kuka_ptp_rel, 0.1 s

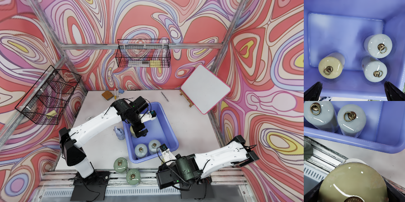R joints 105 60 55 -82 26 74, 34 -143 171, 41 16 -90, 47 -88 7, 80. L joints -51 100 99 -74 6 18, 226 4 215, 9 -26 -96, -93 -37 1, 93. Camera -125 -54 881, 64 -1 -77, -2 -100 -1

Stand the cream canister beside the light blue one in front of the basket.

R: PTP_REL {A1 -0.15, A2 -0.24, A3 -1.14, A4 0.98, A5 0.04, A6 -0.16}
R: GRIP(55.7)
L: PTP_REL {A1 1.41, A2 0.86, A3 -0.52, A4 0.72, A5 -0.37, A6 0.81}
L: GRIP(93.6)
